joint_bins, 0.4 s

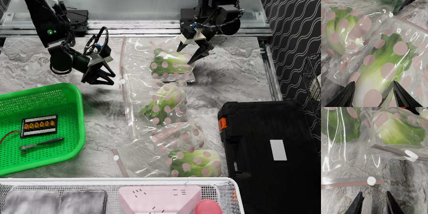R joints 23 96 42 2 -40 -57, 293 -63 67, 18 78 -60, 97 -5 24, 36. L joints 5 53 21 -29 43 48, 209 210 91, 42 -64 -64, -82 -57 3, 63. Camera 677 113 716, -38 0 -92, 1 100 0

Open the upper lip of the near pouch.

131 144 84 195 109 167 61 128 128 128 128 128 128 172
